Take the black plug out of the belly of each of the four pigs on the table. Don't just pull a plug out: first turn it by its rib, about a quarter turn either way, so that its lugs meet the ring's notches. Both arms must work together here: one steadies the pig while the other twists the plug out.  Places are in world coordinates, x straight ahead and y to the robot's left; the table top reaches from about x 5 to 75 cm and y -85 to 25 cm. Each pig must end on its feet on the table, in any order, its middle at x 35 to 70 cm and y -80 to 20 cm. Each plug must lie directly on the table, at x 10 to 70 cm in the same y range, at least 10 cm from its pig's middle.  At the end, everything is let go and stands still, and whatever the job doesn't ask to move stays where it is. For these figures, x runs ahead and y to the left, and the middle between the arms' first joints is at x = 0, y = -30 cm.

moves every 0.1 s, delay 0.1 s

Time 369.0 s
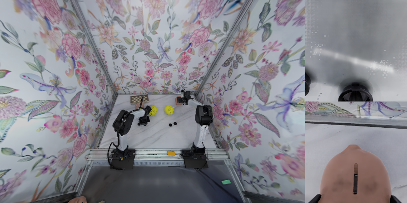C550 R588702428498572570600500503077 L480722354500600500595500530001

R499505498 L498500498
R499505498 L498500498
R499505498 L498500498
R499505498 L498500498
R499504498 L498500499
R499504498
R499504498
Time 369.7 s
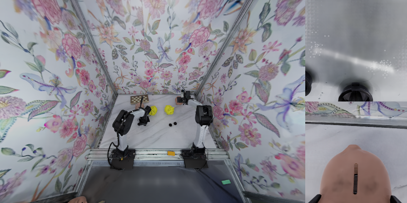C550 R588702428498571570600500503077 L479722354499600499595501530001

R499504498
R499504498
R499504498
R499504498
R499504498
R499504498
R500504498498500500518 L501500500499500500514
R500504498498500500518 L501500500500500500509
R500504499498500500516 L502500501500500500506
L503500503
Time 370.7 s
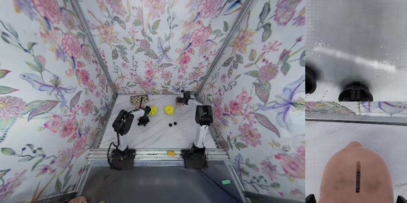C550 R588705427498574567600500503093 L479722352498600497595503530009

R500494503 L504499505
R500491504 L505499505
R500491504 L505499505
R500488502503500500500 L505495505503500498500
R500484499504500500500 L505490506505500498500
R500475494505500500500 L504480505507500496500
R500466489506500500500 L504469505510500494500
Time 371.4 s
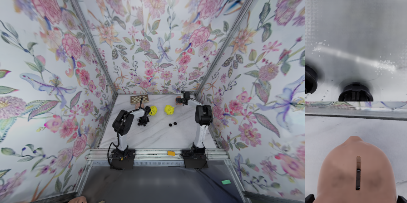C550 R588706425498575566600500503093 L479721353499600499595501530009

R501452483508500500500 L504456506515500492540
R501440482511500500500 L504448505517500490540
R501439481511500500500 L503451504516500491540
R501445482511500500500 L503457503514500492540
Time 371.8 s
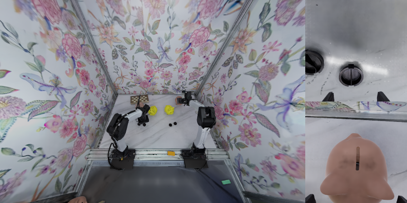C550 R589693420498570572600500503093 L480707354508599514595488529067

R501459485508500500500 L501468501511500494537
R501471487506500500500 L500476500508500495517
R501480493504500500500 L500485499505500497500
R500484495504500500500 L500490499503500498500
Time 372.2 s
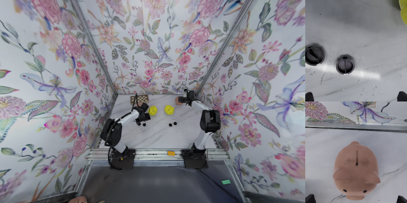C550 R589687417498567574600500503093 L480701354511597520594483529093

R500485497504500500500 L500494499
R500485498504500500500 L500494500
R501483499504500500500 L501494500503500498500
R501482499504500500500 L501494500503500498500
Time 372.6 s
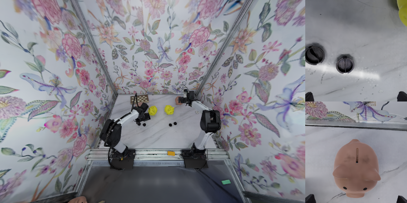C550 R589687416498567574600500503093 L480701354511597520594483529093

R500484499504500500500 L501494500
R500488499503500500500 L502495502
R500496500 L502497502
R500502500 L501500502
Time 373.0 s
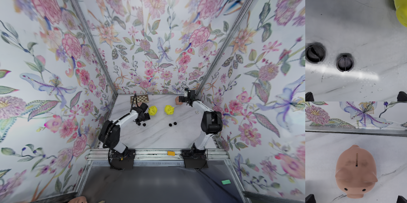C550 R589683416498565576600500503093 L480699354512597522594481528093

R500504501
R500503501
R500502502
R500502501
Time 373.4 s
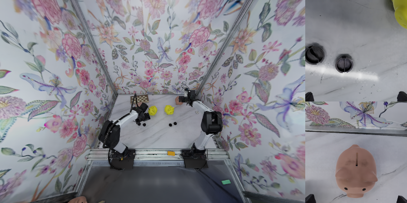C550 R589683416498565576600500503093 L480699354513597523594481528093

R500502501
R500503501
R500503501
R500503500
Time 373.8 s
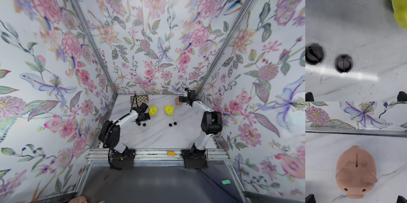C550 R589683416498565576600500503093 L480699354513596523594481528093

R500503500
R500503500
R500503500
R500503500
R500503500
R500503500
R501503500
R501503500
R500502500
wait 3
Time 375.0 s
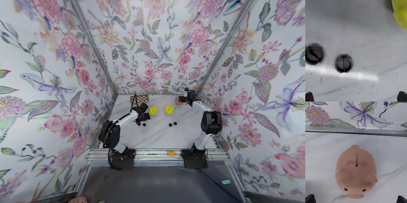C550 R589683416498565576600500503093 L480699354513596523594481528093

hold
hold
hold
hold
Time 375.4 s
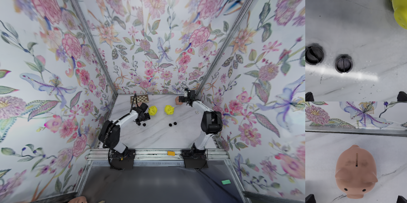C550 R589683416498565576600500503093 L480699354513596523594481528093

hold
hold
hold
hold
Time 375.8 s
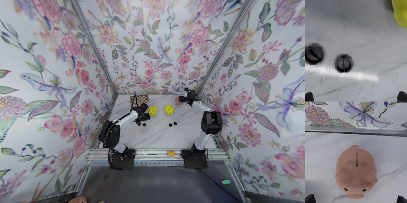C550 R589683416498565576600500503093 L480699354513596523594481528093

done
